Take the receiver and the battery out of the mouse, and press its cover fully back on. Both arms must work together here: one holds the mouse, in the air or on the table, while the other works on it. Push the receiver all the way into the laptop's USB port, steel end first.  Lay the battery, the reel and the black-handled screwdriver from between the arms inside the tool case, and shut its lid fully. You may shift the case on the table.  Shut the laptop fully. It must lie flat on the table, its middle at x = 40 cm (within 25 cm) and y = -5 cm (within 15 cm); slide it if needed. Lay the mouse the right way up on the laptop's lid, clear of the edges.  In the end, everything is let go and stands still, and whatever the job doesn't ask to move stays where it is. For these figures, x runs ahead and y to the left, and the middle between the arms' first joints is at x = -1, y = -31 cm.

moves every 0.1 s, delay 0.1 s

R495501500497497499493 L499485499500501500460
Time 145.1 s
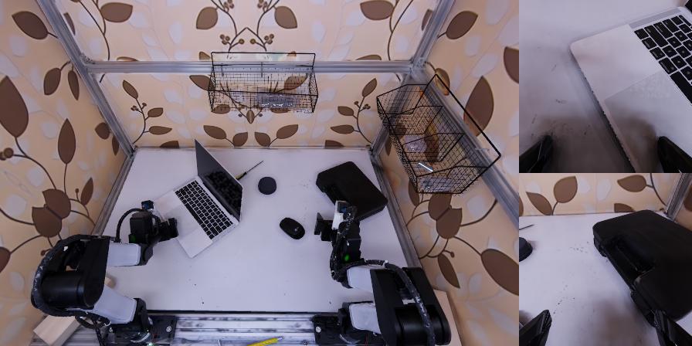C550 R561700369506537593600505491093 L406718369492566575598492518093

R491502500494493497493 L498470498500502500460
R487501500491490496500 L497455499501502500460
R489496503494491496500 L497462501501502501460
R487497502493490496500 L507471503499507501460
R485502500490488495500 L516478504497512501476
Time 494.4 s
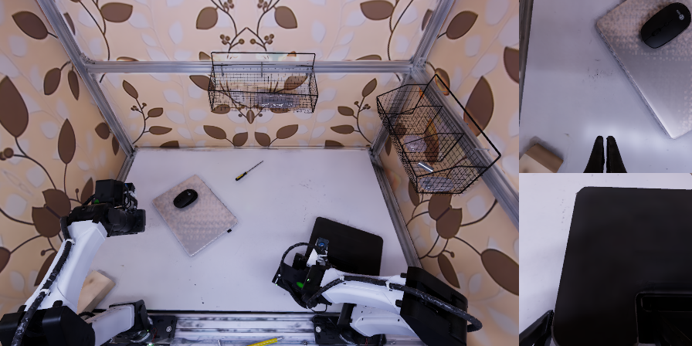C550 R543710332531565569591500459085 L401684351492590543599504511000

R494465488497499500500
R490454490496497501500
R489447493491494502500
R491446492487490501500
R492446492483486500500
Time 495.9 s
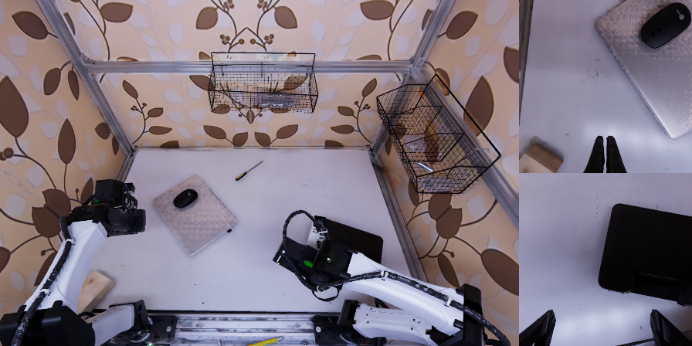C550 R535682326514582555597499476085 L401684351492590543599504511000

R500498502
R501499502
R501499502
R501499502
R501499501
R500499501
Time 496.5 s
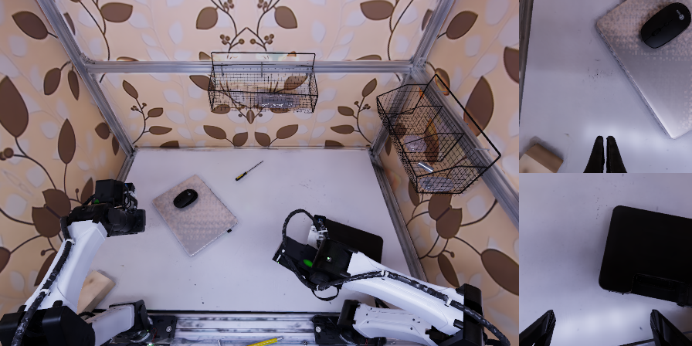C550 R535682327514582556597499477085 L401684351492590543599504511000

hold
hold
hold
L500500500500500500540
L500500500500500500540
L500500500500500500540
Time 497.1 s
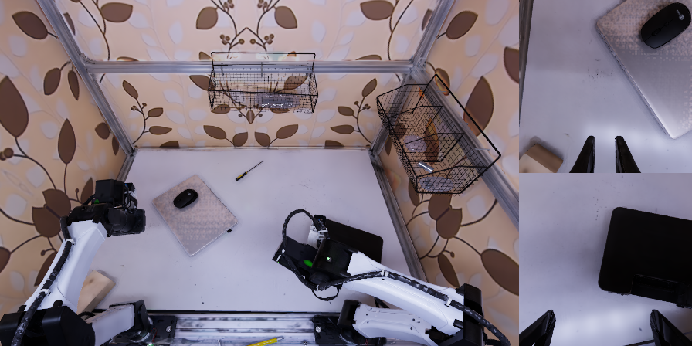C550 R535682327515581556597499476085 L401684351492590543599504511027

L500500500500500500540
L500500500500500500533
L500500500500500500513
hold
hold
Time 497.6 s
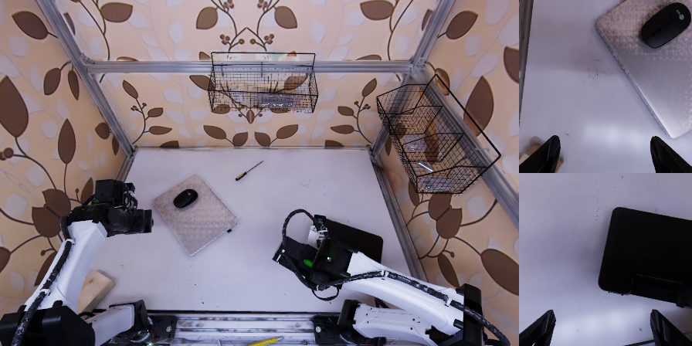C550 R535682327515581556597499476085 L401684351492590543599504511080

hold
hold
hold
hold
hold
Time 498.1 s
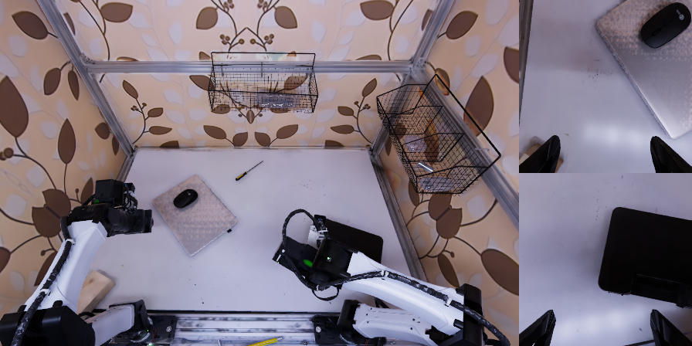C550 R535682327515581556597499476085 L401684351492590543599504511080

hold
hold
hold
hold
hold
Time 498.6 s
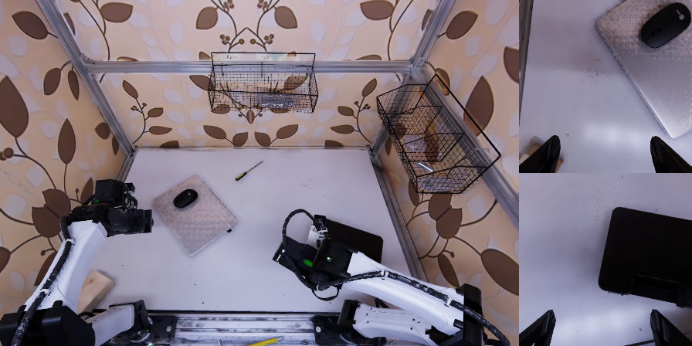C550 R535682327515581556597499476085 L401684351492590543599504511080

done
